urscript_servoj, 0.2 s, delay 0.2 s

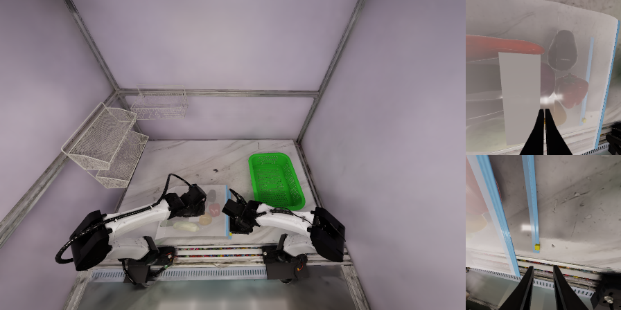R joints 61 75 43 -47 -5 62, 97 -84 72, 0 20 -98, 0 -98 -20, 28. L joints -51 75 44 -38 -5 -53, 190 96 82, 29 -22 -93, 2 -97 24, 0. Camera -122 -47 911, 63 -3 -78, -2 -100 2
servoj([1.0642, 1.3079, 0.7536, -0.8181, -0.0878, 1.0829]) # right
rq_move(178) # right
servoj([-0.8849, 1.3161, 0.7617, -0.6546, -0.0872, -0.9266]) # left
rq_move(255) # left

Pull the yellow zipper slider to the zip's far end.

servoj([1.0797, 1.3142, 0.7270, -0.7805, -0.0901, 1.0991]) # right
rq_move(180) # right
servoj([-0.8730, 1.3131, 0.7305, -0.6135, -0.0486, -0.9099]) # left
